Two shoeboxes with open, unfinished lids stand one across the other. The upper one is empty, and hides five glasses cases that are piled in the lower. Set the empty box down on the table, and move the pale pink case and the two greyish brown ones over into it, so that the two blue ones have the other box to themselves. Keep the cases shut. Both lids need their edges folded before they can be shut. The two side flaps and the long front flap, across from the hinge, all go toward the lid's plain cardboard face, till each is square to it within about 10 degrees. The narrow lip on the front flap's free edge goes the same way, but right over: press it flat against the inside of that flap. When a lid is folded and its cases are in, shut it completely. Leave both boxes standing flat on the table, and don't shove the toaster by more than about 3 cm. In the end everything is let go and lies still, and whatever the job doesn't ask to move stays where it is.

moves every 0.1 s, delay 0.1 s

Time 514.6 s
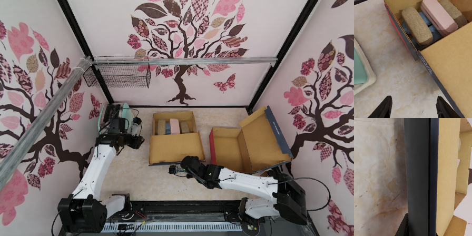C550 R512692331470572563495433574021 L447672357529579554589499453054

R500488503486500497488
R497482509486499499492
R498483509486498498500
R499485510485497498500
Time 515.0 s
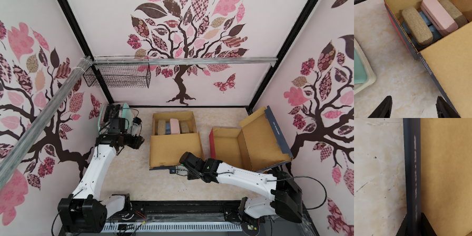C550 R513694327473586543495454588014 L447672357529579554589499453054

R499486509485497498500
R499486509484496498500
R498486508484496498500
R499487508484495498500
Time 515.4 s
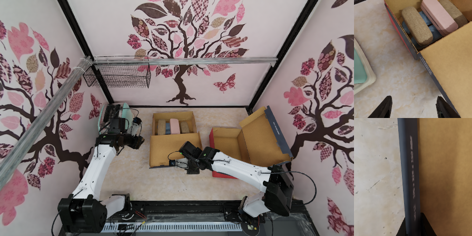C550 R513693327475594523497475597013 L447672357529579554589499453054

R499488507484494499500
R499488506483493500500
R500488505483492500500
R500488505482492500494
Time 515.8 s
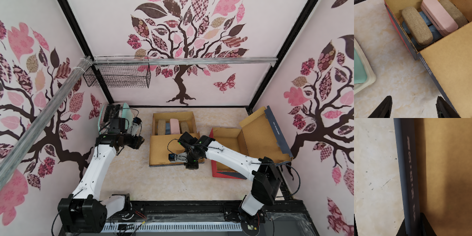C550 R512693328477597498500502600013 L447672357529579554589499453054

R500489505481492500494
R502490503487491500500
R503495501493493501500
R504500502497494501500
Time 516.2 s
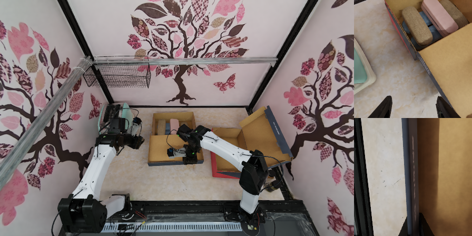C550 R511690329477596484497515599010 L447672357529579554589499454054

R504501502498495501500
R504502502498495501500
R504502502498495500500
R504502502499495500500
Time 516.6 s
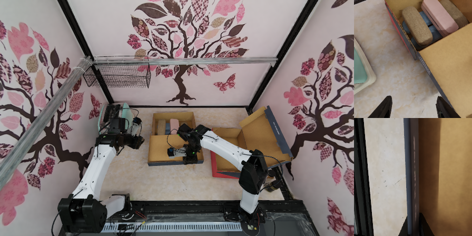C550 R511689329476596483495516599010 L447672357529579554589499454054

R504502502499496499500
R504503502500497499500
R504503502500497499500
R504503502501498498500
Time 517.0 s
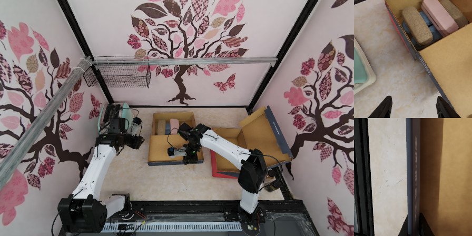C550 R511689328476595480494519598010 L447672357529579554589499454054

R503503502
R502503501
R502503501
R502502502502499498506
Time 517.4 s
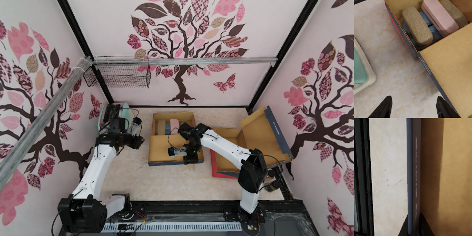C550 R511689329476595480493519598010 L447672357529579554589499454054

R502502502502499498506
R502499502502499499517
R498491506505501502513
R496482506507501503524
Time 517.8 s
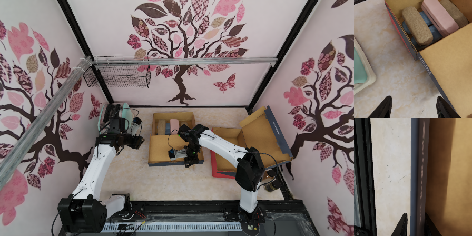C550 R514692326481595474492525596028 L447672357529579554589499454054

R494477508508501504517
R492466509510502506519
R490455511512502509511
R490443512514502511512
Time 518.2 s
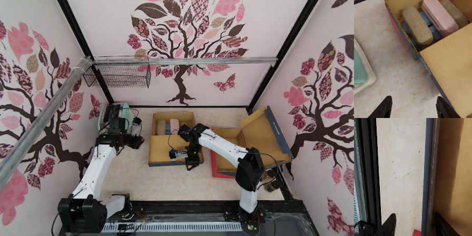C550 R515690325483595472492527596052 L447672357529579554589499454054

R491433511515502513506
R492426509516502515509
R494422507516502516506
R495439504514502513500
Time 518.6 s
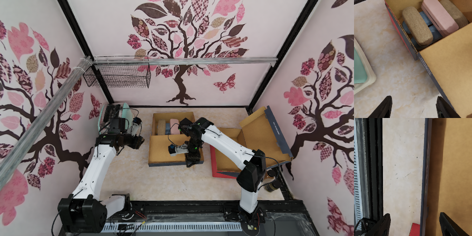C550 R513677327477595478491521597065 L447672357529579554589499454054

R495457504511502511500
R494478516509511509500
R489487531508519510500
R486492544509526511507
